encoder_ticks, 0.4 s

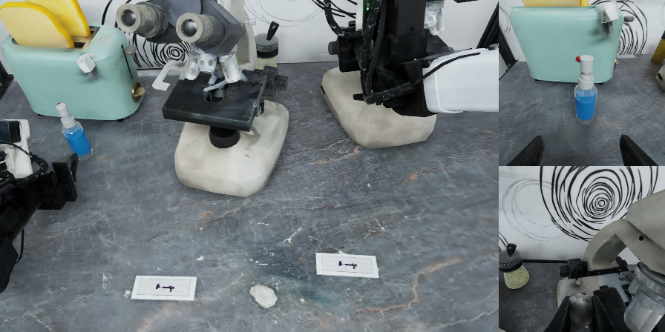R joints 18 103 66 19 26 -2, 521 -205 219, 96 -14 -25, -10 -98 17, 23. L joints 8 105 18 74 12 3, 393 327 76, 97 -7 -23, -7 -100 1, 72. Camera -59 3 553, 66 -1 -75, -4 -100 -2
2249,3214,2804,2264,2340,2023,23,2144,3246,2252,2887,2187,2085,72

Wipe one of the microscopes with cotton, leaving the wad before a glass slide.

2250,3249,2790,2313,2357,2015,15,2144,3246,2252,2887,2187,2085,72
